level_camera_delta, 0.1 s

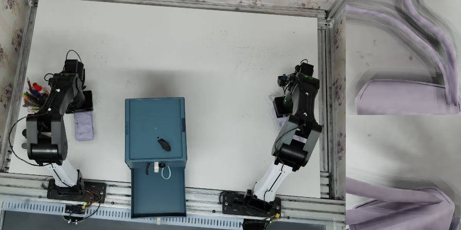R 405 1434 385, 2 99 -13, 99 0 14, 48. L -327 1438 404, 0 100 -7, 99 1 12, 48. Camera 1455, 0 97 26, 100 0 0

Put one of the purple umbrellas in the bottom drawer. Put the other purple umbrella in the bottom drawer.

R501484502498500500455 L501477499500500499455
